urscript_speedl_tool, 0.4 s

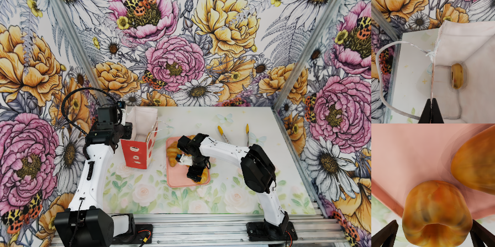R 72 840 394, 7 100 -3, 40 0 92, 92. L -269 617 503, -6 66 75, 99 14 -5, 2. Camera 888, 0 76 65, 100 -1 0

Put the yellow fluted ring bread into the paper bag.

speedl(in_tool([-0.001, -0.001, 0.021, 0.00, 0.00, 0.00]), a=5) # right
rq_move(1) # right
speedl(in_tool([0.000, 0.000, 0.000, 0.00, 0.00, 0.00]), a=5) # left
rq_move(255) # left
